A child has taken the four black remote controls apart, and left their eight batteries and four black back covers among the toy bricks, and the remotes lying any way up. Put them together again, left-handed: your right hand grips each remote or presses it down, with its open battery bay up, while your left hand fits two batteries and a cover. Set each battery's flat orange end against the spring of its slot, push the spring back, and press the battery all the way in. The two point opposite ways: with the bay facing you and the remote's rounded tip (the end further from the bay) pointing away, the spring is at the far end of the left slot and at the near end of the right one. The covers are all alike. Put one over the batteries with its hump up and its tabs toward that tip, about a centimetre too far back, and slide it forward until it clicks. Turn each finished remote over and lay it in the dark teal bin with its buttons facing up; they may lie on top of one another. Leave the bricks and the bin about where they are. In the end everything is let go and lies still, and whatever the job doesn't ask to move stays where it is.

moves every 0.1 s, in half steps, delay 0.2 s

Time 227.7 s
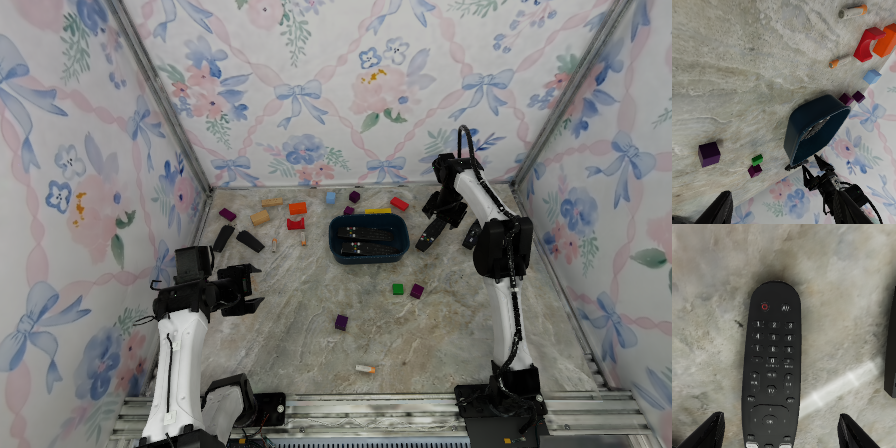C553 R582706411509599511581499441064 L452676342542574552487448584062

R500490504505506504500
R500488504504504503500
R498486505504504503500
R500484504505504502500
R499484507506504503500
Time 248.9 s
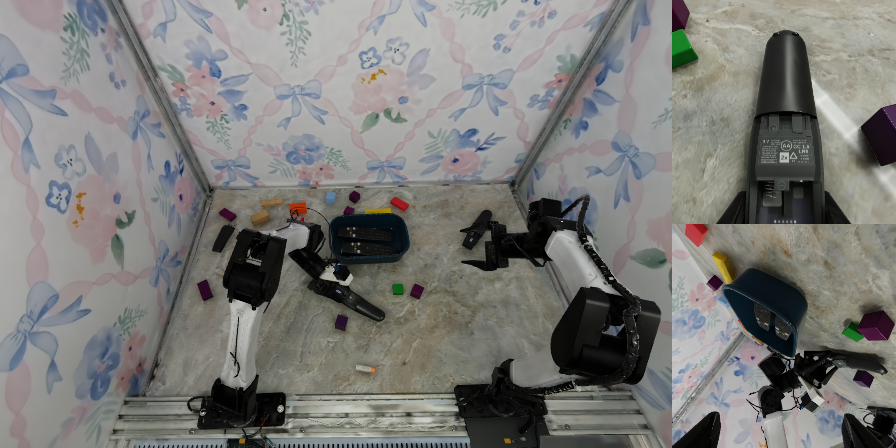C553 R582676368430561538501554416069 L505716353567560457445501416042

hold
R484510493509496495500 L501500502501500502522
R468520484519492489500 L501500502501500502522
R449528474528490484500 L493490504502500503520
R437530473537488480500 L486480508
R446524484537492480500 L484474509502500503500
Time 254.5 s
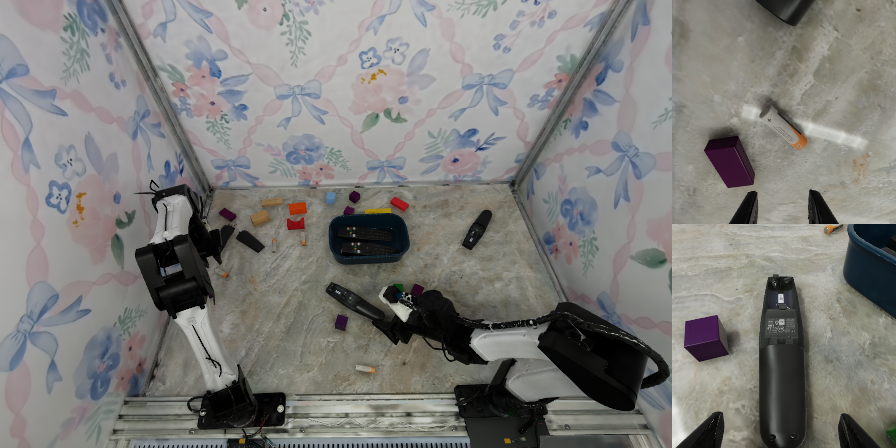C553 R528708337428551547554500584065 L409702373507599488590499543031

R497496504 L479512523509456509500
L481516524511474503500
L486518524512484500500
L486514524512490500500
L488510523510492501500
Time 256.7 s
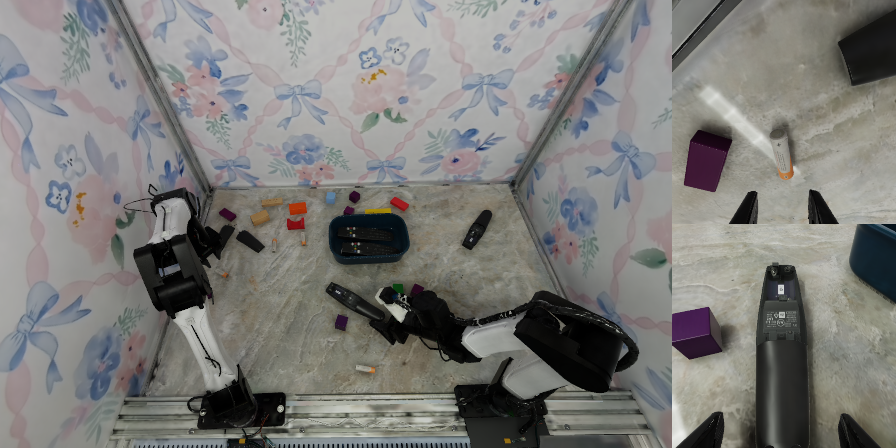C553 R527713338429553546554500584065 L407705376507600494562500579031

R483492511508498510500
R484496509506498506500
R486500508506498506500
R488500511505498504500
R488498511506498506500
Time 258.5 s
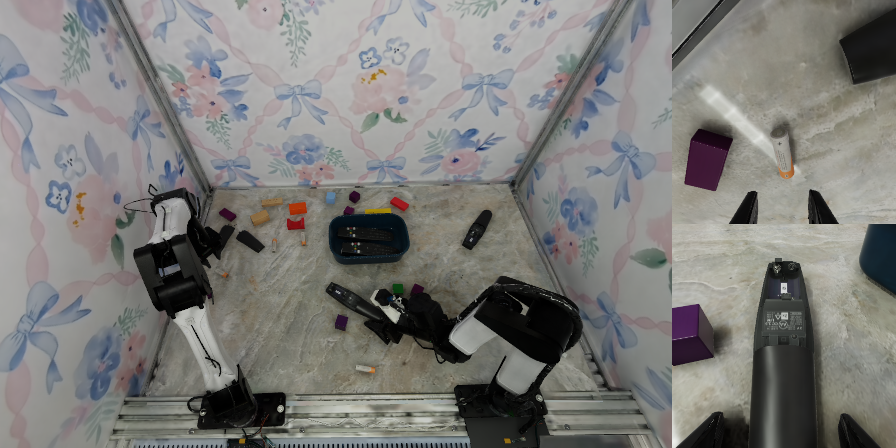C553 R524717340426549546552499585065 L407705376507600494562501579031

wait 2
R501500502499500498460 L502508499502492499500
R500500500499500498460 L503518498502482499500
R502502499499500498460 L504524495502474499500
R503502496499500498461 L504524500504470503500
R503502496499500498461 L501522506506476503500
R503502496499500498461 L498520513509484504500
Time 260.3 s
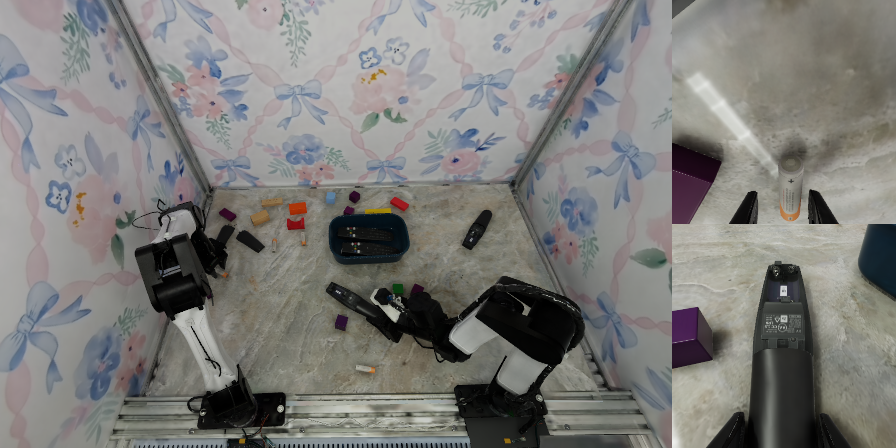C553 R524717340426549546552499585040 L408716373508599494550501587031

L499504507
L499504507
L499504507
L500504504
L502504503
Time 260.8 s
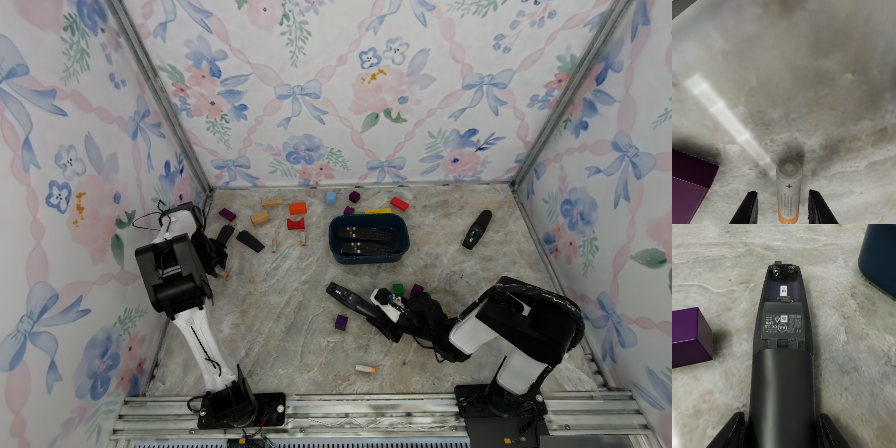C553 R524717340426549546552499585040 L408716374508600495550500587031

hold
hold
hold
hold
hold
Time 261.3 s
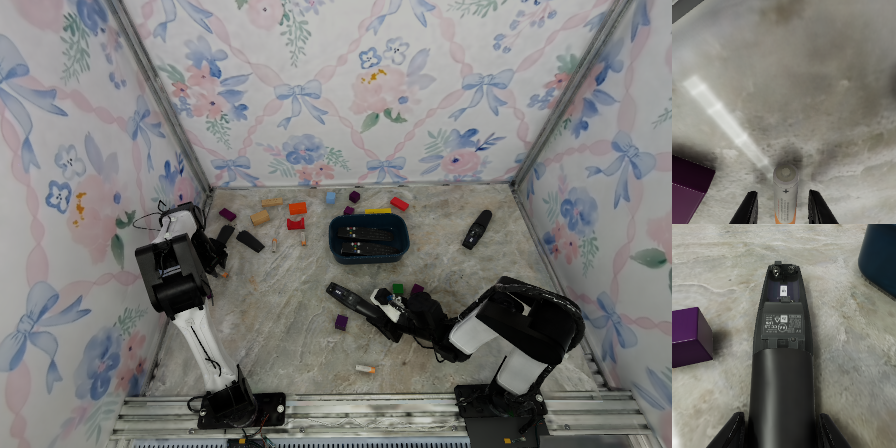C553 R524717340426549546552499585040 L408716374507600496549500587031

L502500499497500499469
L502500499497500499469
L500500500497500499488
L499500498497500499489
L499500498497500499489
L503488498
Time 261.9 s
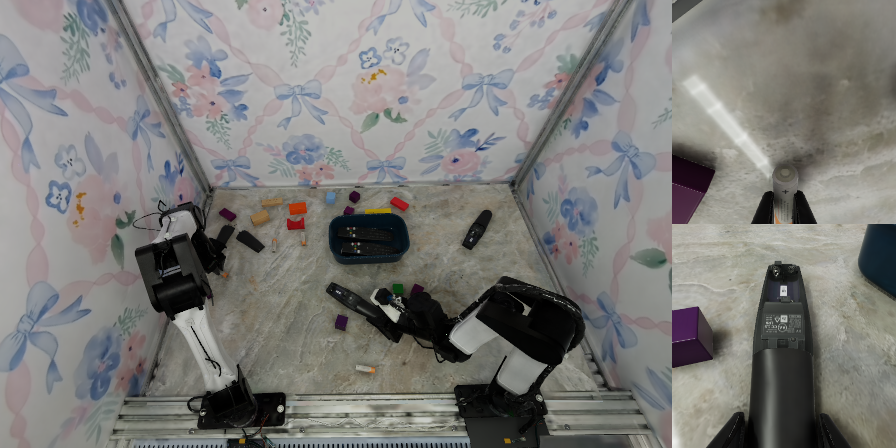C553 R524717340426549546552499585040 L408716374508600496549500587012

L508474498
L537460493505502504490
L565448489511502508490
L588448485517504509490
L587450493523502512490
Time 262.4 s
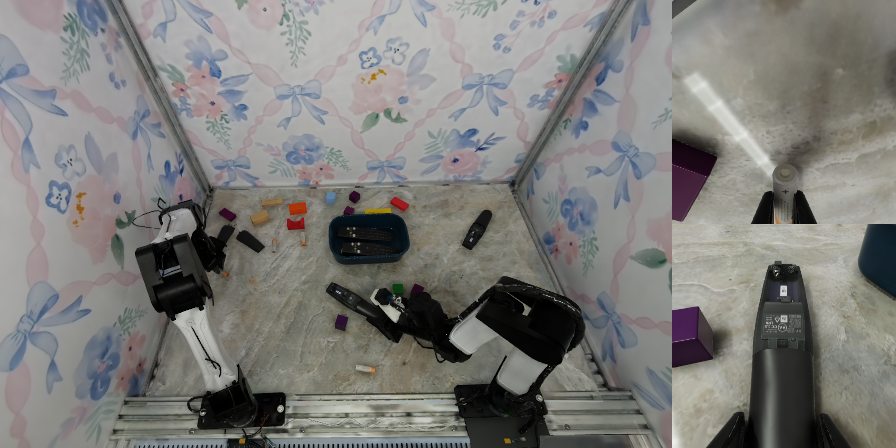C553 R524717340426549546552499585040 L410714374508600495549501587012

L574466498524500514490
L569480496523498517490
L568486499523498517490
L568484499524496519490
L566478504526496518490
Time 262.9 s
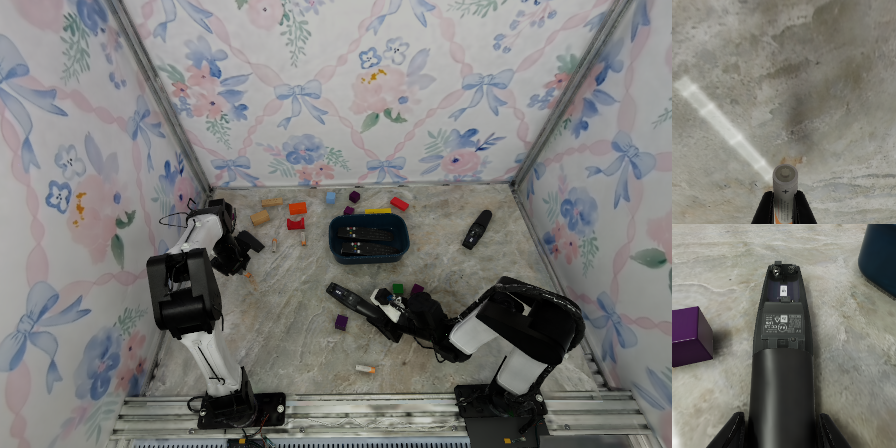C553 R524717340426549546552499585040 L430707369503600503554496584012

L566478504529494518490
L565478502528494517490
L566480500528494517490
L565478502527494515490
L567478502528494514490
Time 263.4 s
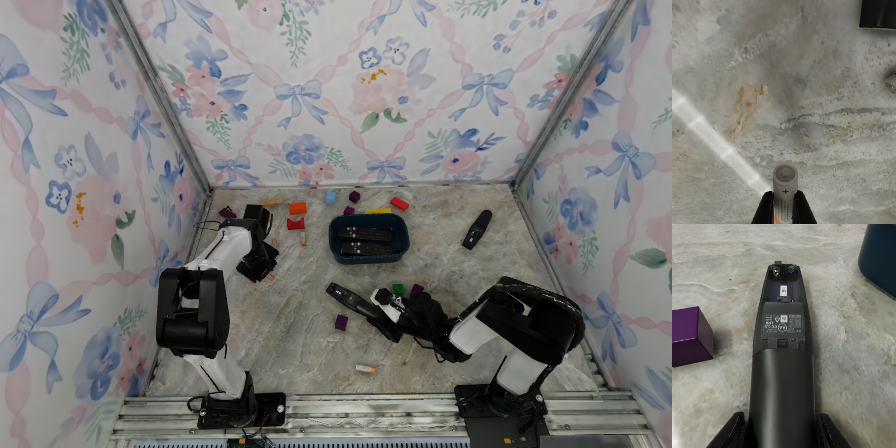C553 R524717340426549546552499585040 L448704366496599514557491582012

L567478502528492514490
L569478501527492512490
L568478503527492512490
L540482505524492510490
L541482504523492508490
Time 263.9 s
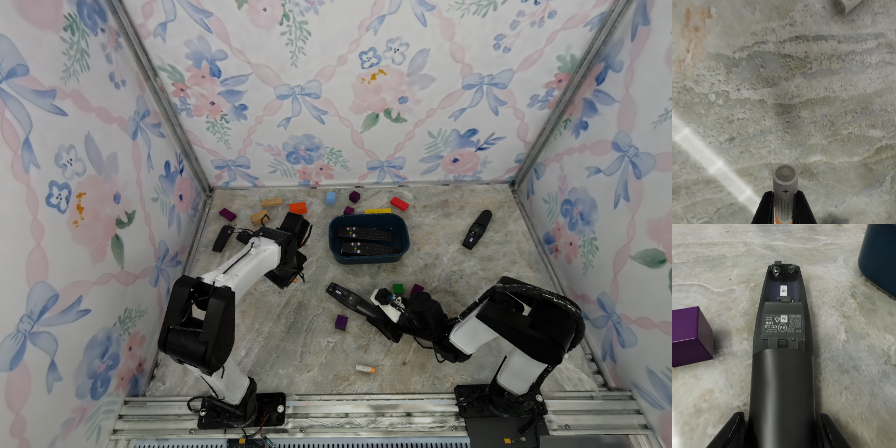C553 R524717340426549546552499585040 L468702363490596525561486578012

L549480505522492506490
L564480501522494506490
L555480504518496504490
L555486508515492503490
L556494506511492503490
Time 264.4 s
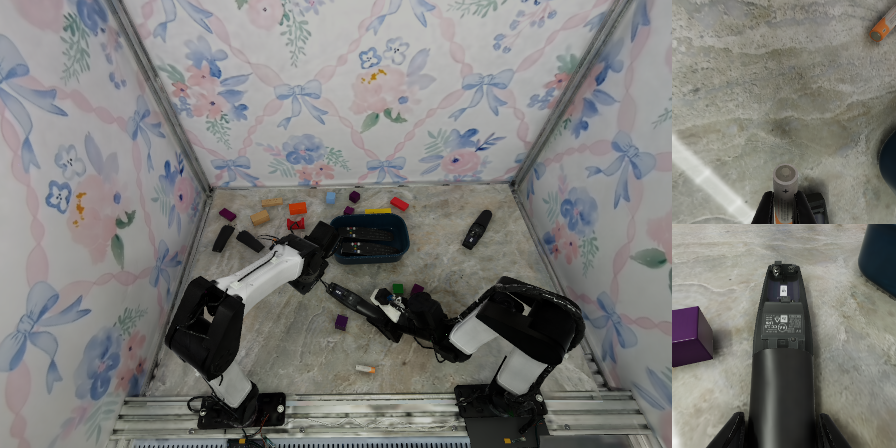C553 R524717340426549546552499585040 L480700360489594533562481576012

L560498501509494504490
L555506497506496503490
L543512499505494502490
L524518505506494503490
L513520507506494503490
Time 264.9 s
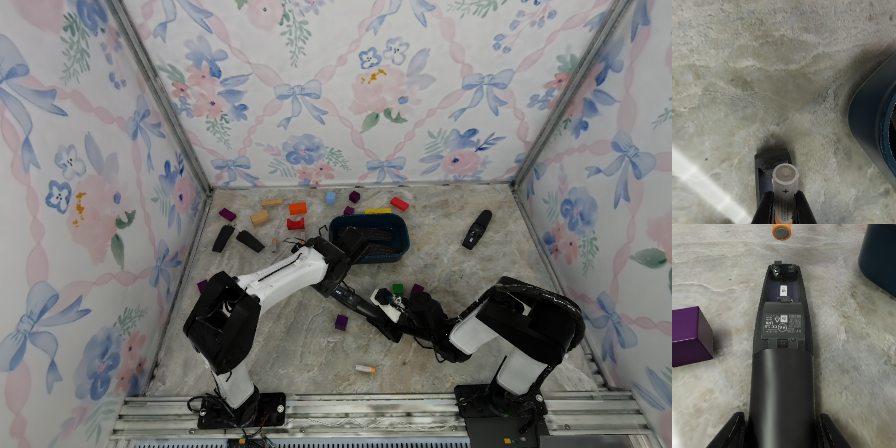C553 R524717340426549546552499585040 L495700359490593536561477576012

L504518511506496503490
L501518513508496502490
L498522513506498503490
L496526509507498505490
L493528508506498506490
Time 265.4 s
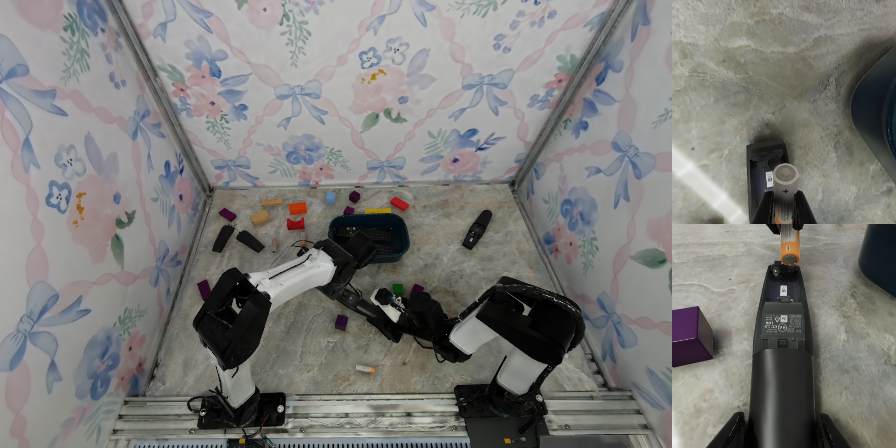C553 R524717340426549546552499585040 L497702359490593536559477577012

L493528508506498506490
L496520509507500505490
L496520509505500504490
L498522508
L498526505502500503490
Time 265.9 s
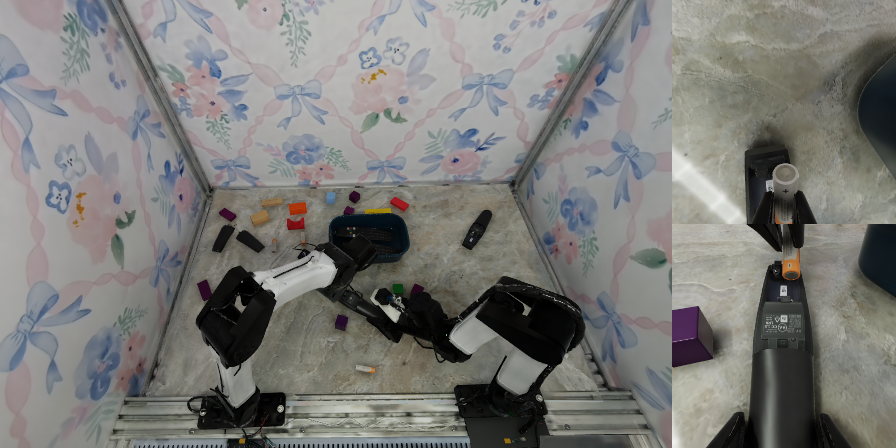C553 R524717340426549546552499585040 L497705359490593536559477577012

L498524505
L497518504
L497514504
L497512502
L495512503
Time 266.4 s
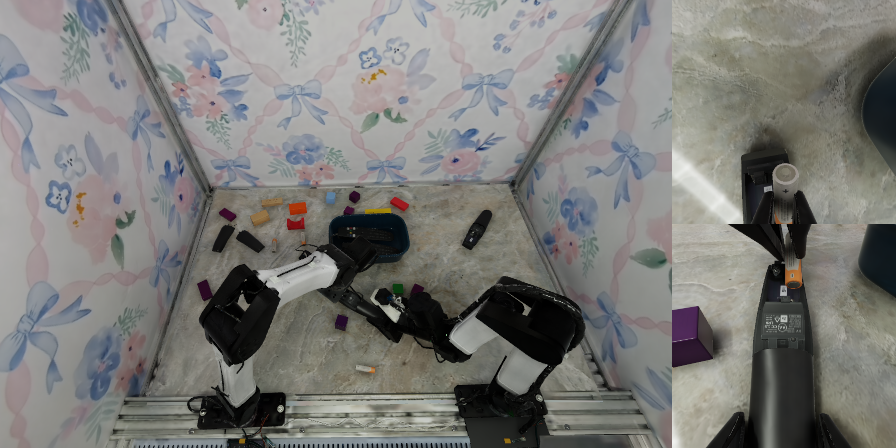C553 R524717340426549546552499585040 L497707359490593536559477577012

L495512503
L497510502
L497506504
L497502504
L497500502
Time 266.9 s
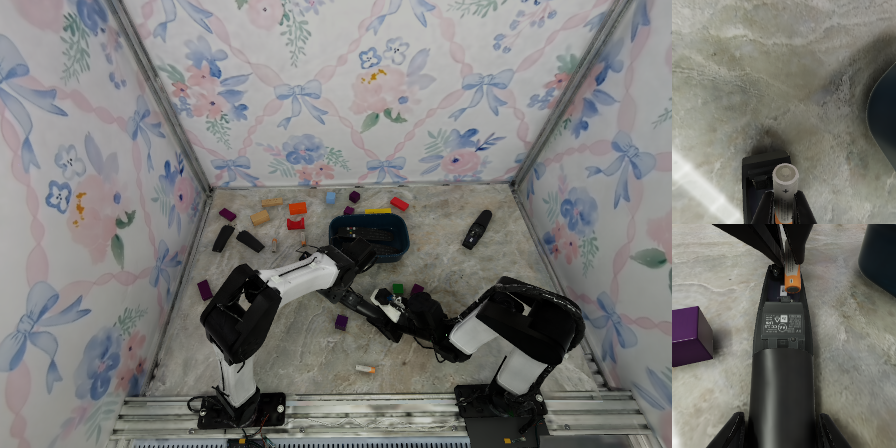C553 R524717340426549546552499585040 L497709359489593536559477577012

hold
hold
hold
hold
L506502494497502495490
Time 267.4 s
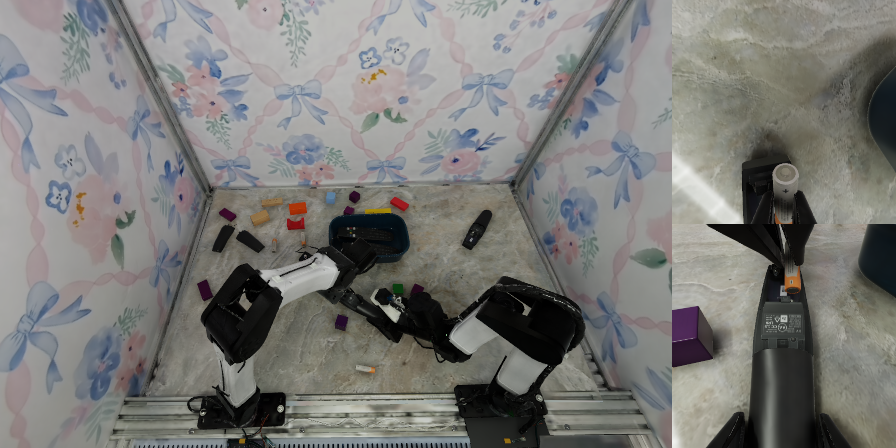C553 R524717340426549546552499585040 L497709359488592536559477577012

L514504488493502492490
L520508482490504490490
L525510479489504488490
L535510472483506482490
L545512466480506477490
L551512460475508468490
L560514455470510462490
L559514454462512452490
L549514457459510447490
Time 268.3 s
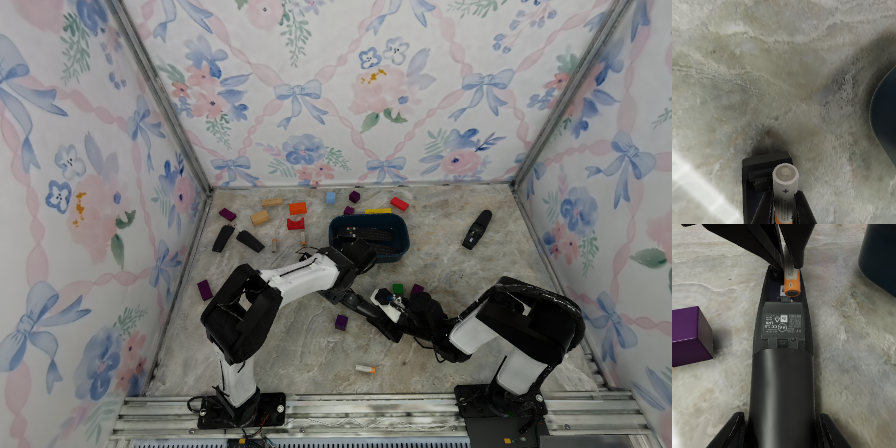C553 R524717340426549546552499585040 L498710359491593535559477577012

L535514464465508453490
L531514469471510461490
L527512474477510471490
L521512477479510475490
L516512480481508478490
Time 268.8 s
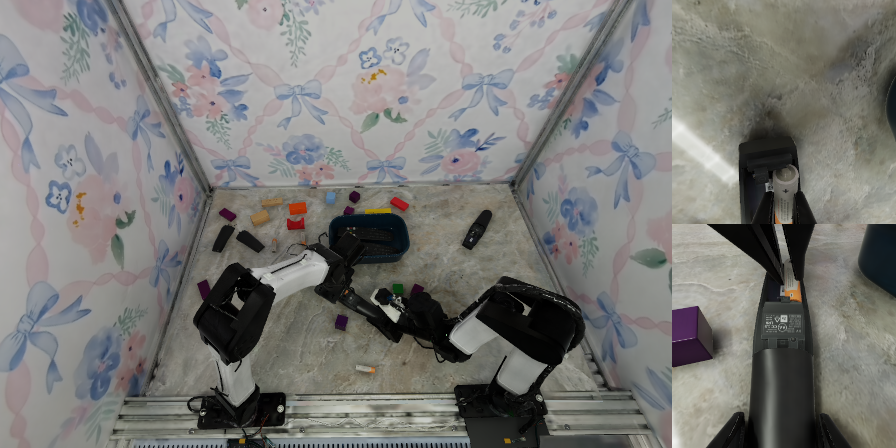C553 R524717340426549546552499585040 L500711358509597523553475581012

L513512482484508479490
L511512483486508483490
L513510482488506486490
L513510482489506488490
L513510482490506490490
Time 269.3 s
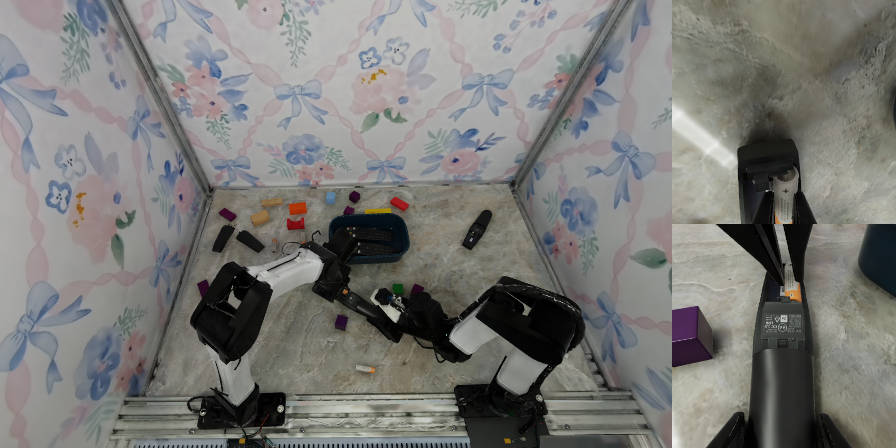C553 R524717340426549546552499585040 L500712358516597520552475581012

L513510482490506490490
L513510482491506491490
L513510482491506491490
L513510482491506491490
L511508483491506491490
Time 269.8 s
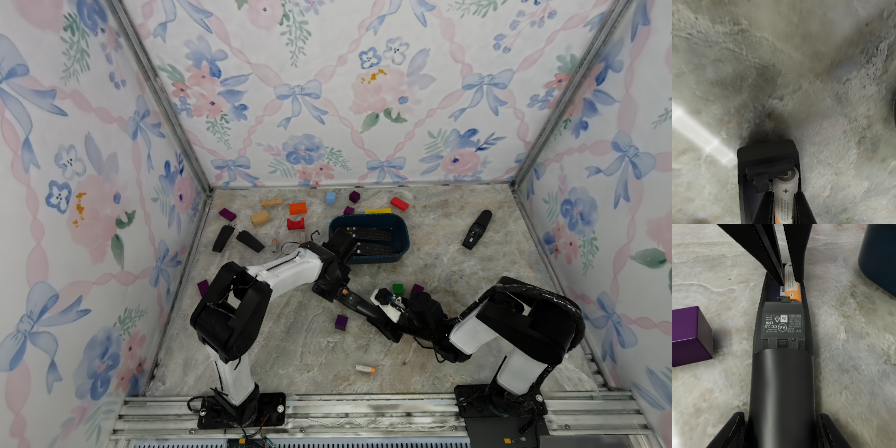C553 R524717340426549546552499585040 L500712358516597519552475581012

L511508483490506494490
L511508483490506494490
L511508483492506493490
L511508483492504493490
L511508483492504493490
L511508483493504495490
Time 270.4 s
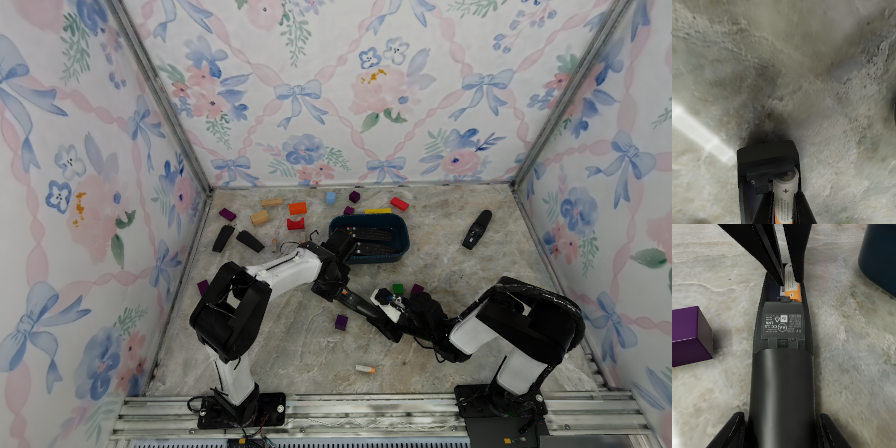C553 R524717340426549546552499585040 L500712358518597519552475581012

L509506483494504497490
L509506483494504497490
L509506483492504498490
L502502492497502499514
L495498503502498503510
L493484499502498503510
L487464505505498504500
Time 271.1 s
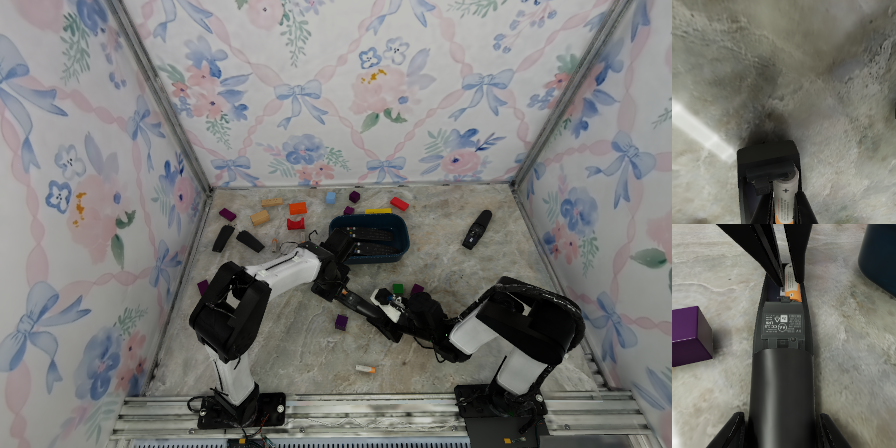C553 R524717340426550546552499585040 L500713357520597517552475581018

L488460507500496512500
L488458507495496519500
L490460508492494523500
L490472508490494526500
L485480506487492530500
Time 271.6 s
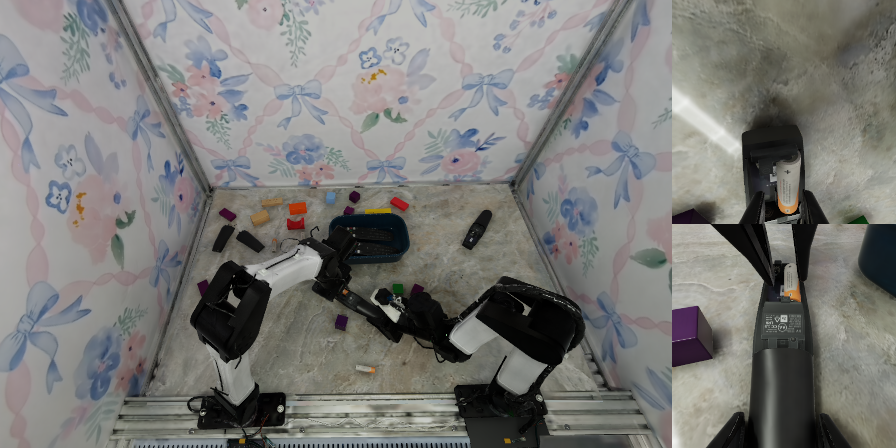C553 R524717340426549546552499585040 L501710356519597513554479582023

L484478509488490532500
L483480507493490524485
L483486503497492515485
L479488500501492511493
L482486508503494510500
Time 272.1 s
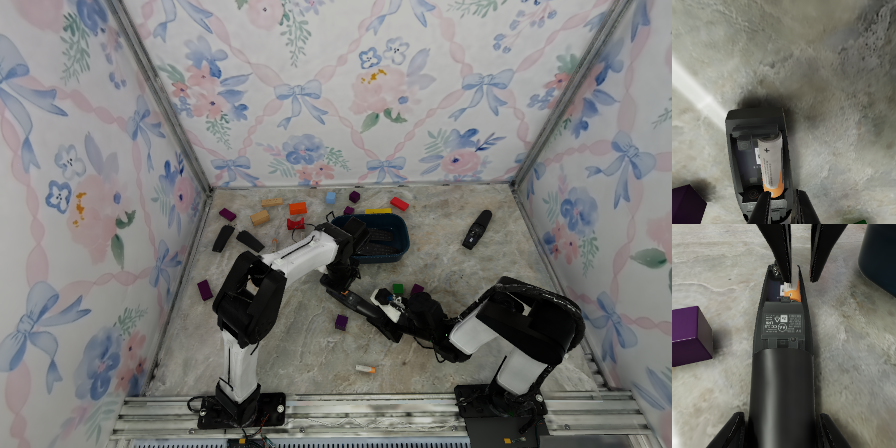C553 R524717340426549546552499585040 L504709357509600503555492583011

L484486509505494509500
L484486509505494509500
L485486510507494508500
L485486510507494508500
L486486512507494508500
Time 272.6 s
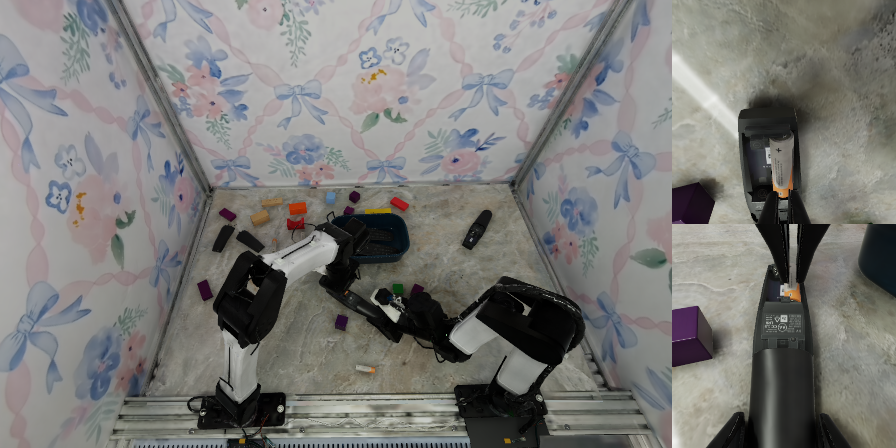C553 R524717340426549546552499585040 L503709356508600502555494583007

L491486512506496506500
L494488510506498503500
L497492506
L499496503
L501496502
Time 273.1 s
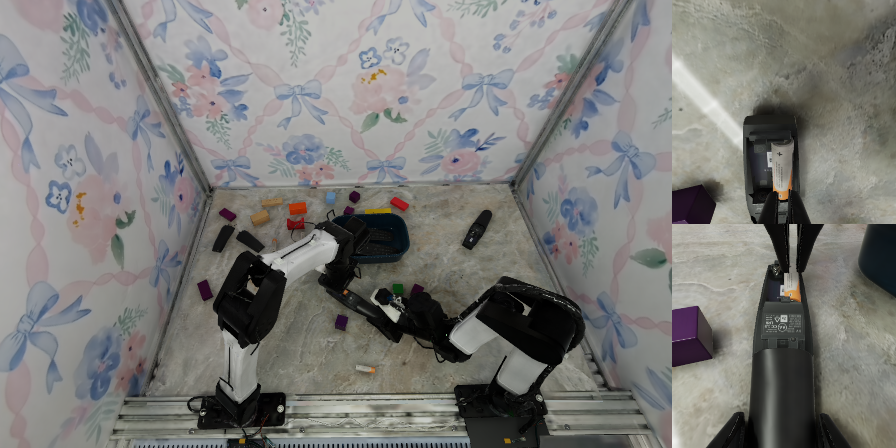C553 R524717340426550546552499585040 L501708357504600504553495584007

L500496500
L502496499
L502496499
L502496499
L500496500
L500496500
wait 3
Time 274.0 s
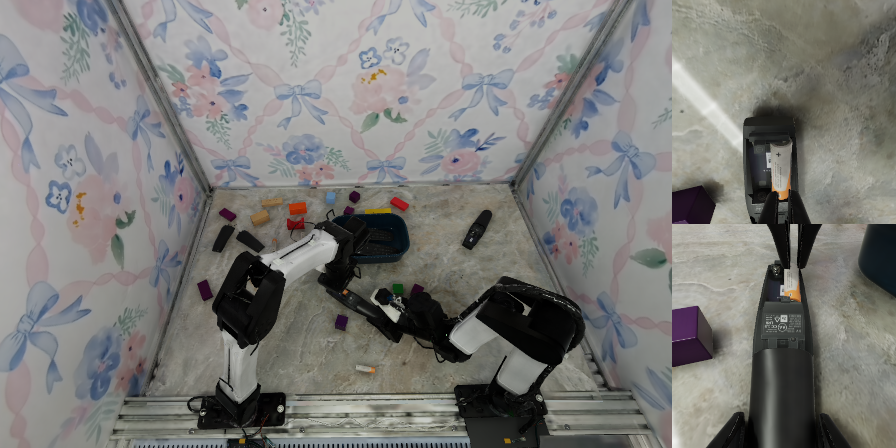C553 R524717340426550546552499585040 L501707357504600505553494584007

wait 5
L503512501
L503520501502498499500
L503522501
L503520501500498500500
L503518501
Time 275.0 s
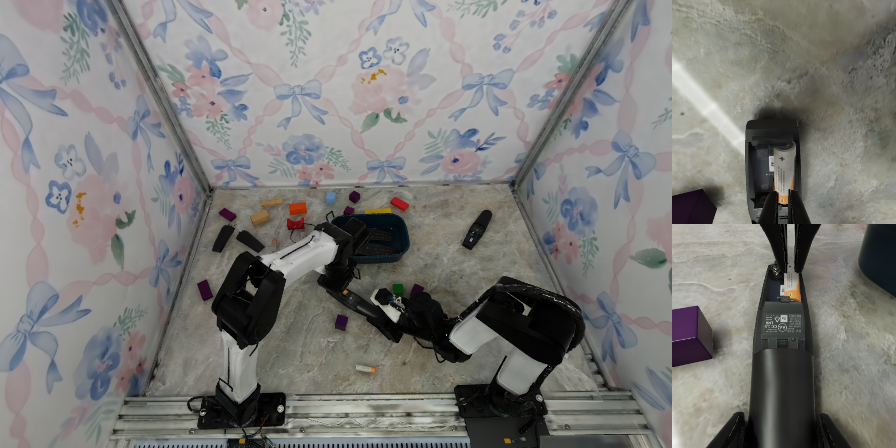C553 R524717340426550546552499585040 L501709357504600504553494585007

L500520500497498502500
L498524497496498505500
L498526497494498506500
L497528495494498506500
L497528495494498506500
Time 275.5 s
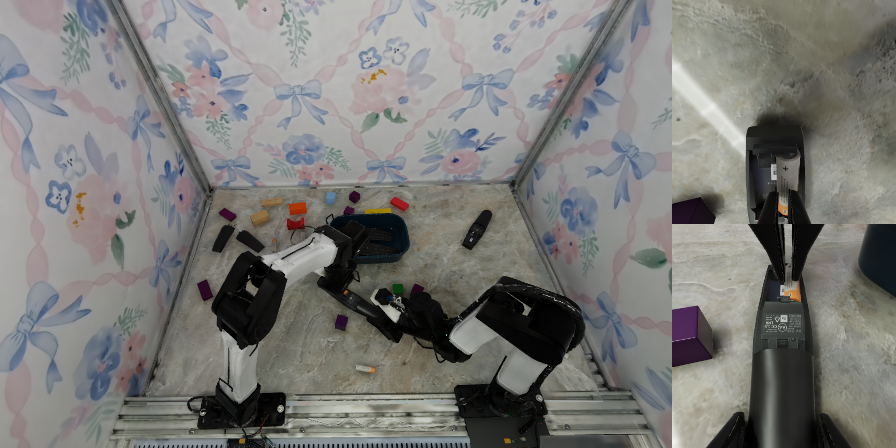C553 R524717340426550546552499585040 L501710357504600505553494585007

L498526497494498506500
L498526497496498505500
L500524496496498505500
L501520497
L498518497
L497518495
L497516495
L497516495
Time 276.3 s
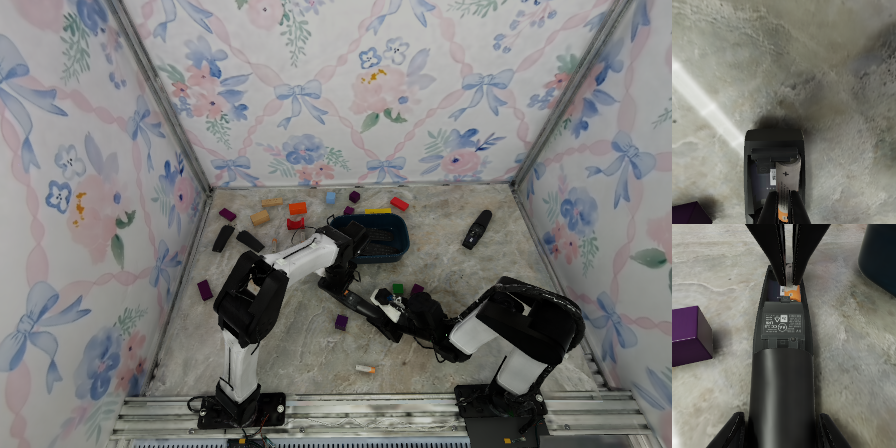C553 R524717340426550546552499585040 L501711357503600505552494585007

L497516495
L497516495
L497516495
L496516493
L496516493
L496516493
L495500491495502503500
L494486490493502504500
L496448481493502504500
L500410475492502502500
L508380461495518496505
L512364452498532488505
L507364430499546482509
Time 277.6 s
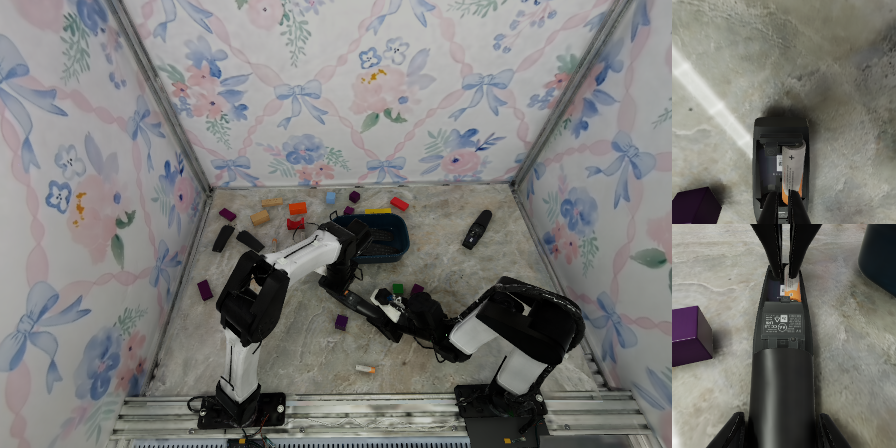C553 R524717340426550546552499585040 L502707356501600501553498585008

L502364417500552479507
L495382409502554478509
L491404406502552478506
L487432418500544484500
L492456415500542484506
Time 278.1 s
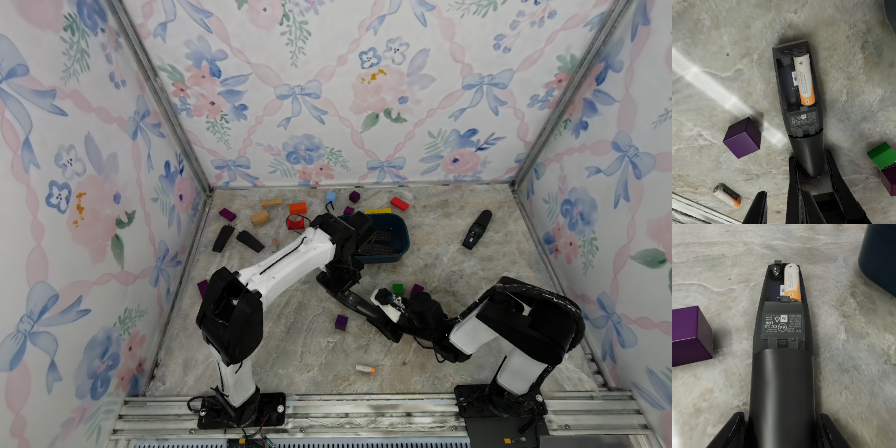C553 R524717340426550546552499585040 L504688344509600500572493569021

L499470411502544483506
L502474421505540484500
L518480430507538480500
L529492436511536478500
L531502437509534479500
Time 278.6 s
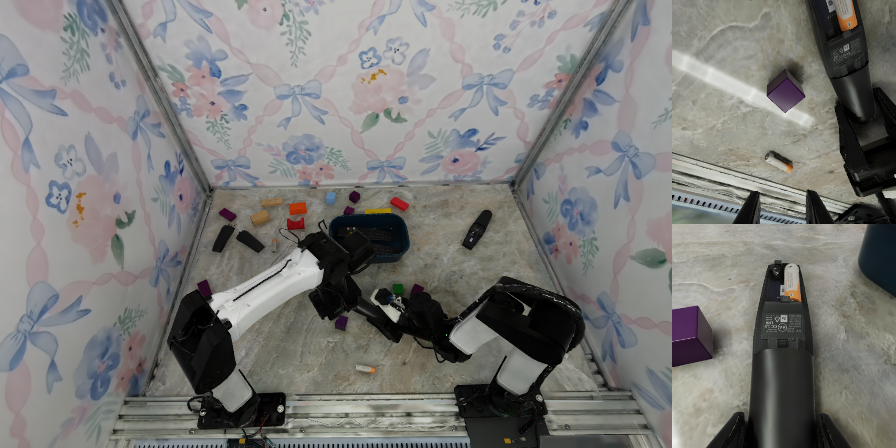C553 R524717340426550546552499585040 L502685328512599494587492549028

L536510437507528480500
L540512444507520480500
L539512451506514483500
L532496471514552481500
L524480494523592476500
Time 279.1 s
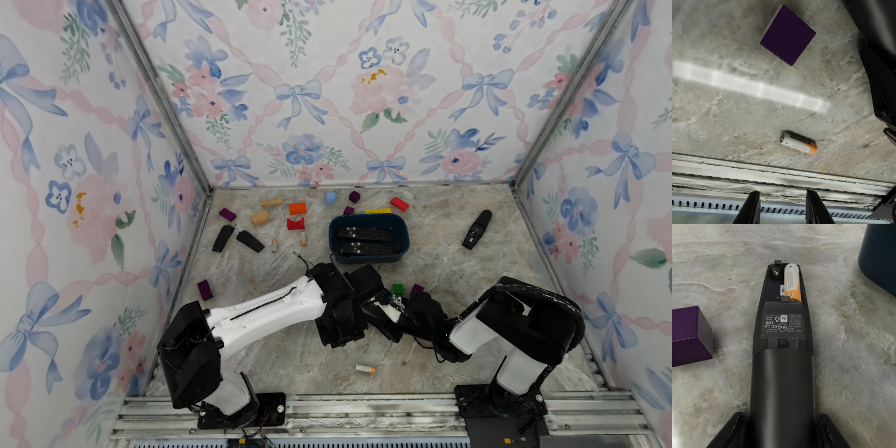C553 R524717340426550546552499585040 L507694312513599491595490529028

L516474505529628475500
L512474505534648474500
L506474503535658476500
L506474503536664478500
L506474503536666478500
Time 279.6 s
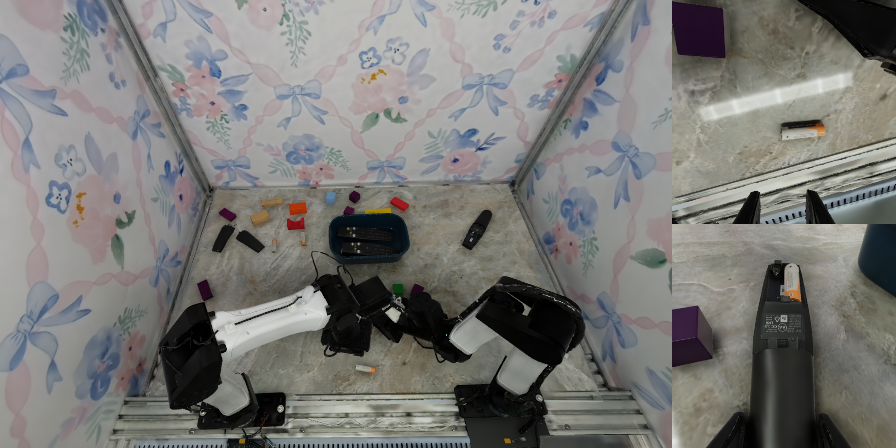C553 R524717340426550546552499585040 L510695310515599493594483472028

L506474503537668477500
L506474503537670477500
L507474505537670477500
L518494492530624481500
L527510483523578483500
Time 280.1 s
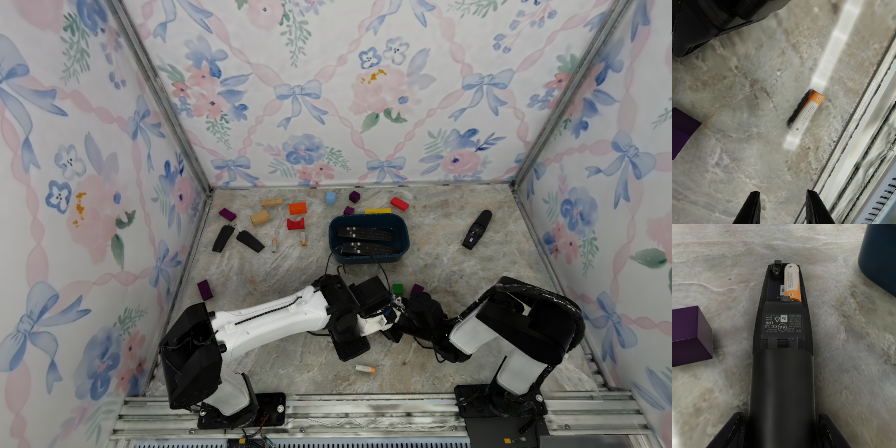C553 R524717340426550546552499585040 L510695310516598493527489404028

L532520475515542485500
L534518483510522485500
L532504496507510484500
L528502501506504485500
L525500500506502485500
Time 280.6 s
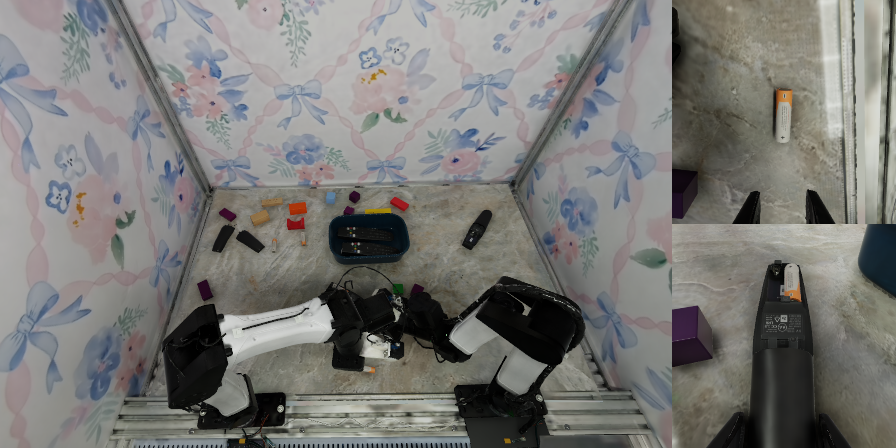C553 R524717340426550546552499585040 L511700305515599494485496401028

L522502499505502488500
L521502497503502489500
L521498500502500487500
L517498502503500489500
L515498503503500489500
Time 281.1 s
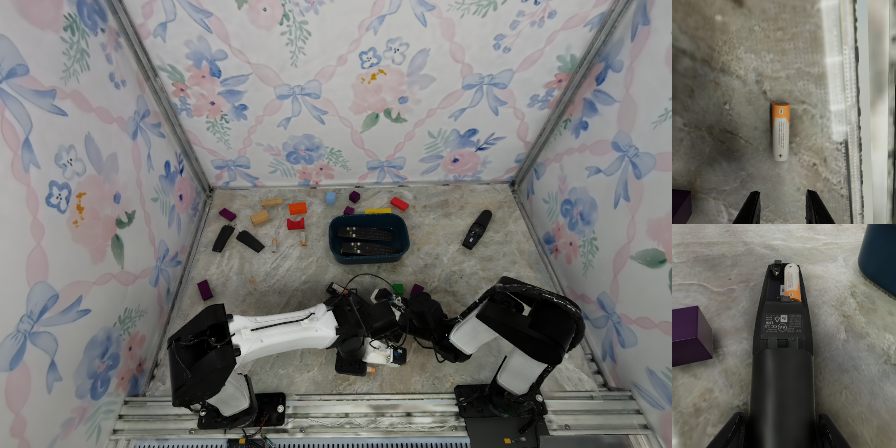C553 R524717340426550546552499585040 L513704304516599495483497401028

L515500503504500491500
L514494504504500491500
L515488503503500489500
L516484505503500489500
L514484504501500490500
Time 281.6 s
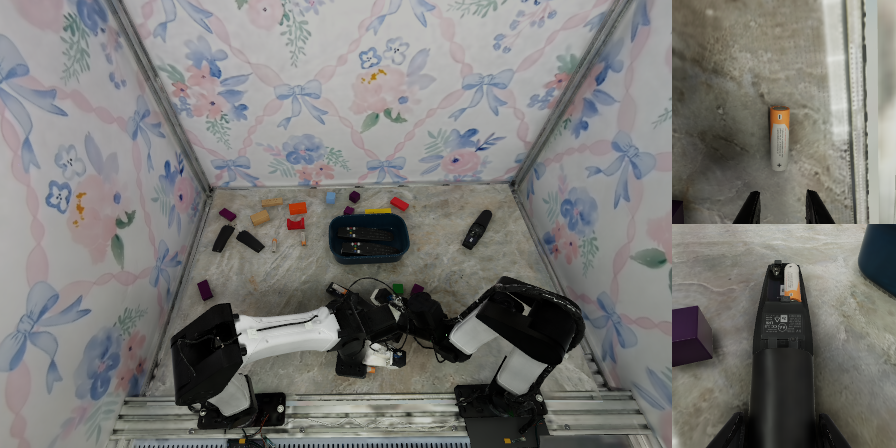C553 R524717340426550546552499585040 L513707303515599496484498401028

L514484504501500490500
L513482502501500490500
L513482502501500490500
L510484501501500490500
L510484501501500493500
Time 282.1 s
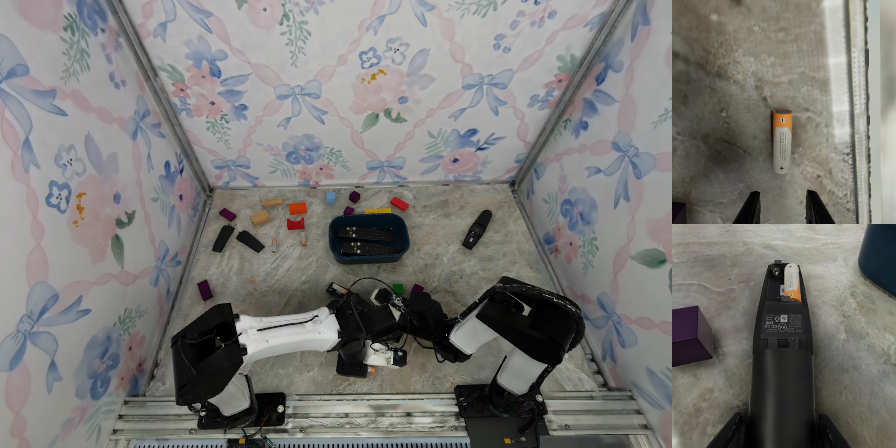C553 R524717340426550546552499585040 L514707304516599496484499401028

L507488501
L503494498
L502496499
L502496499
L502496499
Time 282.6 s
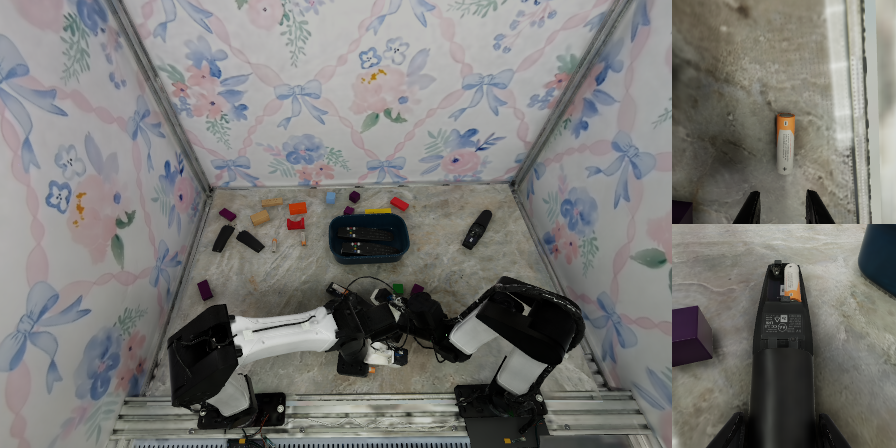C553 R524717340426550546552499585040 L514706304519598497484500401028

L502496499
hold
hold
hold
hold
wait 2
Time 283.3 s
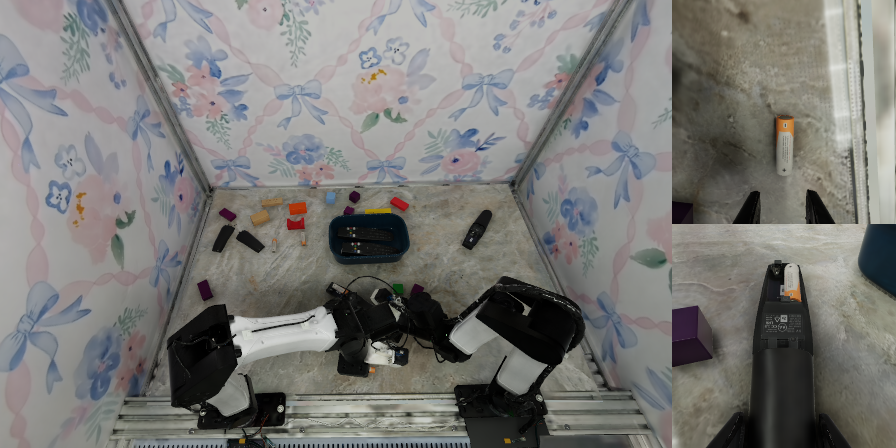C553 R524717340426550546552499585040 L515705304520598496483500401028

hold
L503518501
L507532501501500497500
L507544501
L502544499
L499544498
L496544497
L495544496
L493546495497502506500
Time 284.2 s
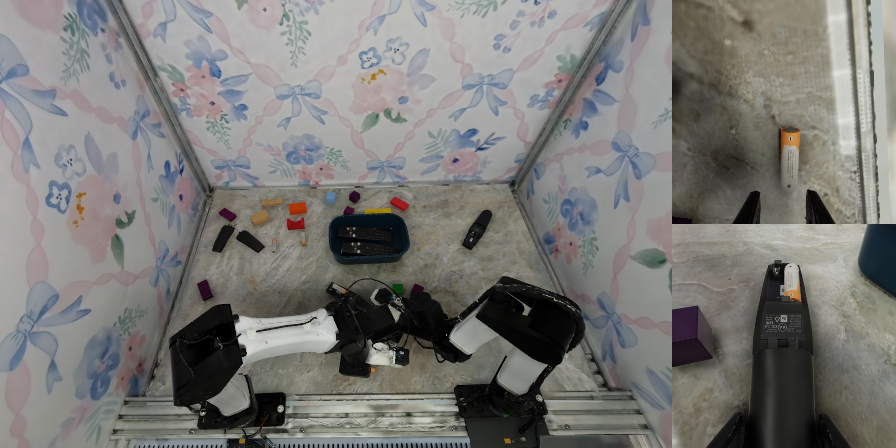C553 R524717340426550546552499585040 L517708304523597498484501401028

L493544495497502506500
L492544493497502506500
L492542493498502505500
L490536494498502505500
L491530496498502505500
